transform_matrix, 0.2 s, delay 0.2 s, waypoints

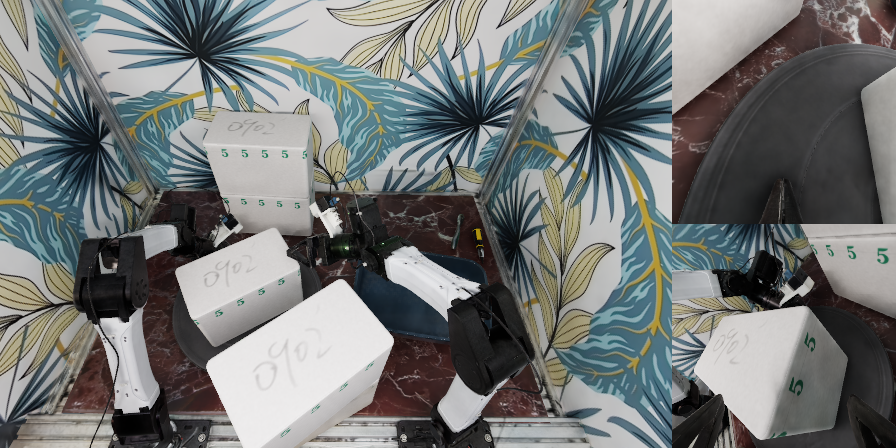R 357 12 212, 23 88 -42, 66 -46 -59, 94. L 455 218 34, 26 -68 -68, -81 -53 23, 0. Camera -109 -55 877, 63 -1 -78, 0 -100 2
right matrix: 0.711 0.665 0.230 0.357 0.142 -0.456 0.879 0.012 0.689 -0.592 -0.418 0.212; gripper: 0.094
left matrix: 0.523 -0.813 0.256 0.455 -0.497 -0.535 -0.684 0.218 0.693 0.230 -0.683 0.034; gripper: 0.000

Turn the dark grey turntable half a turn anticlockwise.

right matrix: 0.709 0.670 0.219 0.358 0.146 -0.444 0.884 0.011 0.690 -0.595 -0.413 0.213
left matrix: 0.502 -0.809 0.307 0.417 -0.577 -0.577 -0.578 0.285 0.645 0.113 -0.756 0.021
